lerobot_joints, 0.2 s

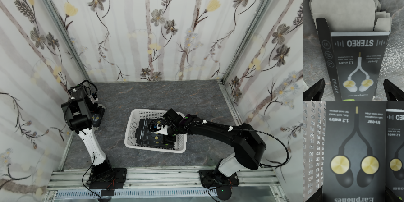R joints 50 90 59 -35 -14 -33, 195 -4 85, 6 45 -89, 100 -8 2, 70. L joints 26 126 101 -67 3 27, 377 481 42, -2 -3 -100, -5 -100 4, 94. Camera -155 44 883, 61 3 -79, 2 -100 -2
{"right_j1.pos": 49.8, "right_j2.pos": 90.1, "right_j3.pos": 58.6, "right_j4.pos": -35.1, "right_j5.pos": -14.2, "right_j6.pos": -32.6, "right_grip.pos": 74, "left_j1.pos": 26.0, "left_j2.pos": 125.8, "left_j3.pos": 101.5, "left_j4.pos": -67.5, "left_j5.pos": 2.9, "left_j6.pos": 27.3, "left_grip.pos": 99}

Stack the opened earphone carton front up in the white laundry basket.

{"right_j1.pos": 49.8, "right_j2.pos": 91.6, "right_j3.pos": 57.5, "right_j4.pos": -34.8, "right_j5.pos": -14.6, "right_j6.pos": -33.0, "right_grip.pos": 63, "left_j1.pos": 26.0, "left_j2.pos": 125.8, "left_j3.pos": 101.5, "left_j4.pos": -67.5, "left_j5.pos": 2.9, "left_j6.pos": 27.3, "left_grip.pos": 100}
